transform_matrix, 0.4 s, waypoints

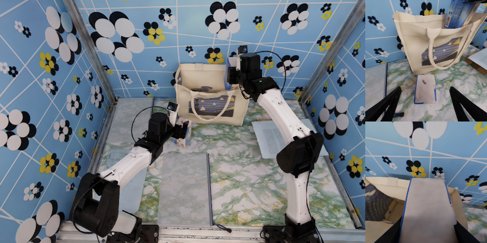R 601 -130 332, 91 8 -40, 8 -100 0, 55. L 416 131 217, 84 -39 -38, -42 -91 0, 91. Camera -120 77 893, 61 4 -79, 1 -100 -4
right matrix: 0.400 0.083 0.913 0.601 0.035 -0.997 0.075 -0.130 0.916 0.002 -0.401 0.332; gripper: 0.055
left matrix: 0.347 -0.419 0.839 0.416 -0.165 -0.908 -0.386 0.131 0.923 -0.004 -0.384 0.217; gripper: 0.091

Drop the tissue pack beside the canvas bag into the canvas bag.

right matrix: 0.418 0.092 0.904 0.601 0.034 -0.996 0.085 -0.130 0.908 -0.004 -0.419 0.323; gripper: 0.079
left matrix: 0.408 -0.434 0.803 0.411 -0.195 -0.901 -0.387 0.133 0.892 0.001 -0.452 0.173; gripper: 0.092
